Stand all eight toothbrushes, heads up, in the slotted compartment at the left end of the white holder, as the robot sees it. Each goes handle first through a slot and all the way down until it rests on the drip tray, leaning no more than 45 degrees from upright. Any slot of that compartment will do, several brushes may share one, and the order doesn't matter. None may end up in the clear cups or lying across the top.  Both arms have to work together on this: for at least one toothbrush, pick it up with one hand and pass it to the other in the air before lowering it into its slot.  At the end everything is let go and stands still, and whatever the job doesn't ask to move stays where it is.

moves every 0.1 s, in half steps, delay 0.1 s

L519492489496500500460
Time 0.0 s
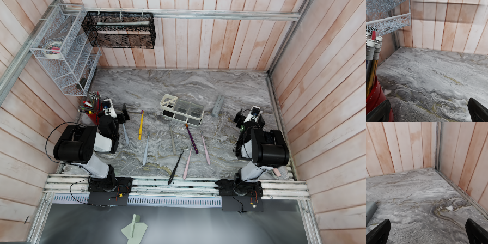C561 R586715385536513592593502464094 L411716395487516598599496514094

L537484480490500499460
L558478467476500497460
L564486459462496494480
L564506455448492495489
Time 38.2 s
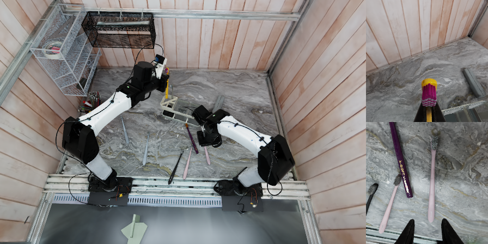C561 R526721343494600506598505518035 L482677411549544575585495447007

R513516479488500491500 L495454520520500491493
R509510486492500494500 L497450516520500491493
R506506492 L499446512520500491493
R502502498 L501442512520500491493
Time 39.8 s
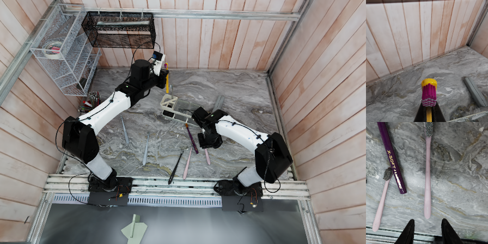C561 R528723341498600501598502518035 L481671414552535578584496446007

L498504500
L498508500
L500510498
L500510498
L500508498
L500510498
L500508498
L500508498
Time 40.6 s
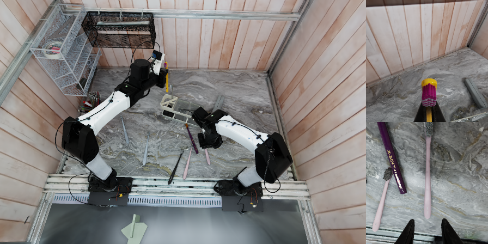C561 R528723341498600501598502518035 L481671414551534579585496447007

L500506498
L500506500
L500506500
L500504500
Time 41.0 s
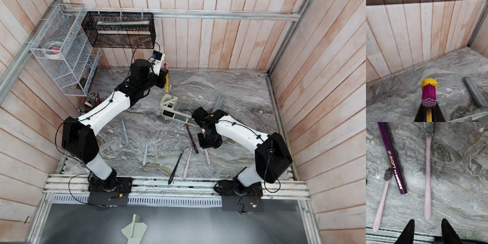C561 R528723341498600501598502518035 L481671414551535579585496447007

L502504500
R500512500 L500512500502502498493
R500526498 L500520500
R502546498 L500536498
R500556500 L500538496
R496556504 L502534496508500496493
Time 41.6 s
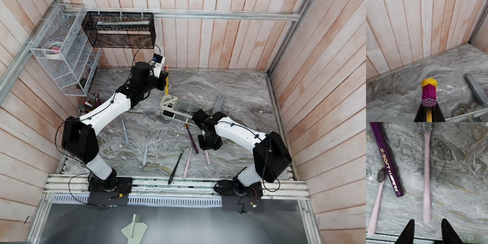C561 R529729340500600499598501518035 L481678413550538578585496447007

R492550508 L502528498512500493493
R491538512506500504500 L502536496514500491493
R491528512506500504500 L502546494514502491493
R493518510504500504500 L504542496512502493493
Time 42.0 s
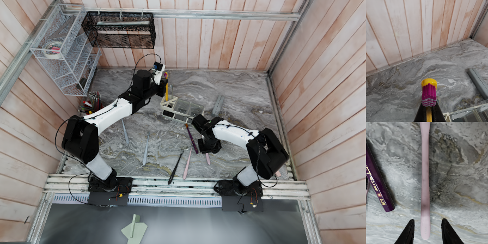C561 R529737340499600500598501518035 L480689411551537578585496447007

R494514508 L502538500510502493493
R496512504 L502534504510502493493
R498510502 L500544506508500496493
R500510500 L498552506
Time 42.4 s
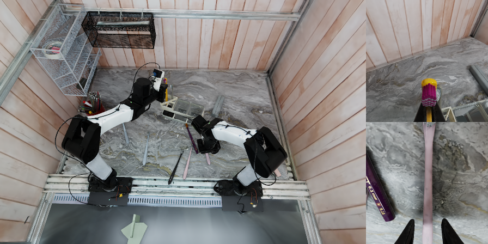C561 R528739341498600501598502518035 L479694410551534579585496447007

R500506500 L500544508
R500508500 L498538506502500500493
R500508500 L498530506
R500508500 L498532506
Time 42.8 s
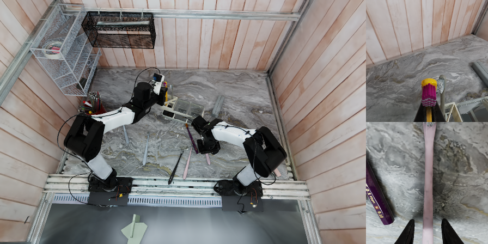C561 R528740341498600501598502518035 L478699410551534579585496447007

R500506500 L498536504498500500493
R500506500 L500540502
R502506500 L498538502
R502508500 L500538502
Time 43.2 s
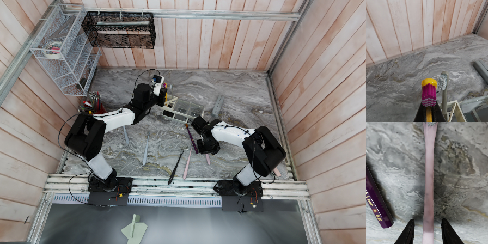C561 R528741341498600501598502518035 L478701410551534579585496447007

R502506500 L500532502
L500526504
L500522504
L502520504
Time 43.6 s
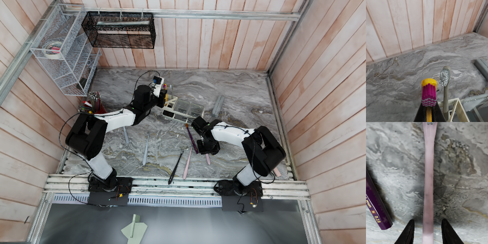C561 R528741341498600501598502518035 L478703410551534579585496447007

L502522502
L502524502
L502522500
L502512500
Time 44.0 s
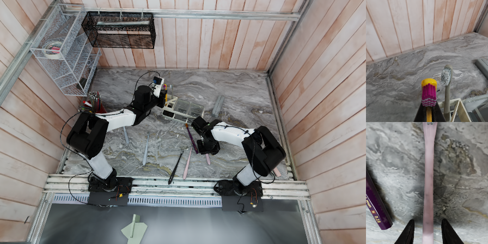C561 R528741341498600501598502518035 L478705410550535579585496447007

hold
L502494500
hold
hold
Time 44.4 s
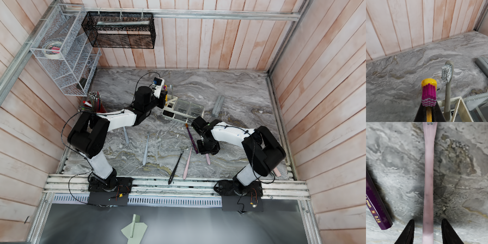C561 R528741341498600501598502518035 L478706410551534579585496447007

hold
R502504498
R502500498 L500498500498500500514
R502496498 L500498500498500500513
R502496498500500498466 L500500500498500500511
R502496500500500500466
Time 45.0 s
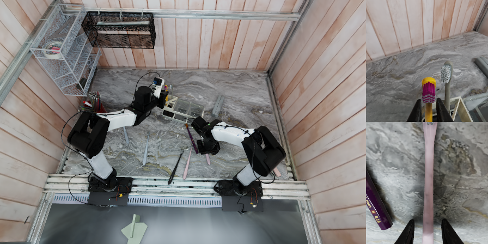C561 R528741341498600501598502518015 L478705410551534579585496447019

R500496500500500500485 L496500494
R502496498500500500489 L493498488496500502500
R502484500504498502489 L485498479
R504472500508498504489 L480494467494500502500
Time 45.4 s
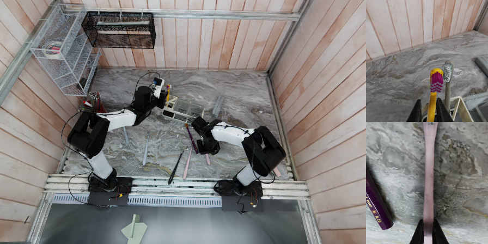C561 R528741341498600501598502518011 L478706410551536578585496447019

R506464502514496509490 L472472455498500500500
R506456504523494515490 L467454450502500500500
R506452508529490521490 L469446446500504498515
R503450512535490524490 L471448445494508496515
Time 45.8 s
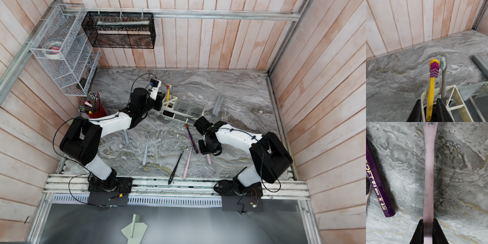C561 R529736340492599508598506520011 L473700403551534579585496447025

R497448518537488524490 L479452439486512497508
R491448520537488524490 L484458431482514499500
R489452521533488522490 L492460430480514499500
R487452523533490522490 L499450432480514499500
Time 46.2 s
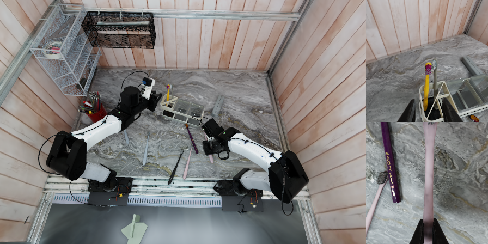C561 R530730341480595524596513526011 L470691394556536574581492442033

R485450523533490524490 L503440434482512497500
R483448523535490524490 L505434432484512497500
R479444525535488526490 L508434427482512497500
R477440527537488526490 L512434425480514497500
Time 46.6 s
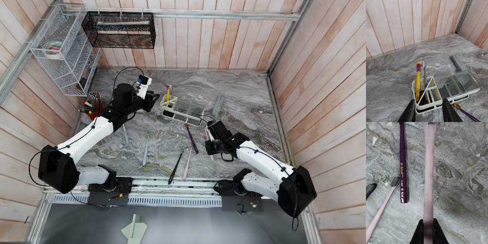C561 R530725342470588536593519532011 L469680387560539570579487440033

R475440529535488526490 L516442429480514497500
R468432532542488530490 L523446433478516495500
R462424536546486534490 L531450434476518495500
R454416540550486535490 L540468454476518495500
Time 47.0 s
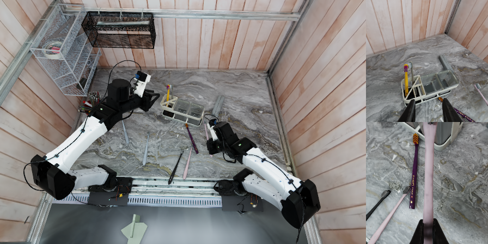C561 R528719344459578547589524539011 L472669378566542563574480435033

R448410545554486537490 L543488472478516495500
R438404547556484539490 L531512486480512499500
R434402549558484541490 L519520489484508501500
R427396552558484543490 L511504487492504500500
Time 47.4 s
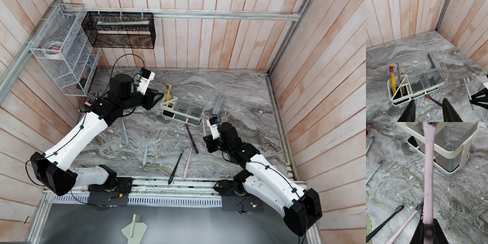C561 R523711349446560559583527548011 L477668376570546555570474433033

R421390552560484545490 L509490488
R415386554554486539490 L507488490
R413384557548490534490 L506488492
R411380557542492530490 L504490494
